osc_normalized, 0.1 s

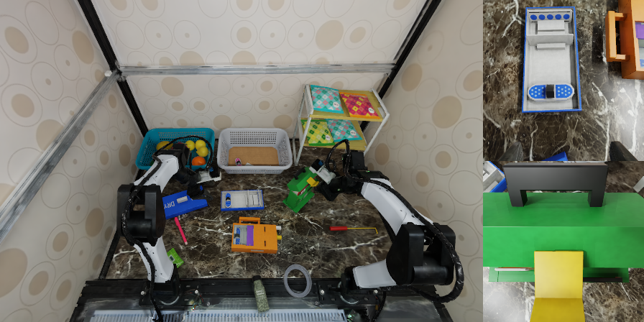R 342 -244 143, 41 39 -82, 70 -71 1, 9. L 340 186 129, -1 -64 -77, -100 -1 2, 65. Camera -122 65 875, 64 0 -77, 0 -100 0

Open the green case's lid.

[0.047, 0.041, 0.042, 0.003, -0.005, 0.003, 0.83, 0.000, 0.000, 0.000, 0.000, 0.000, 0.000, -0.41]
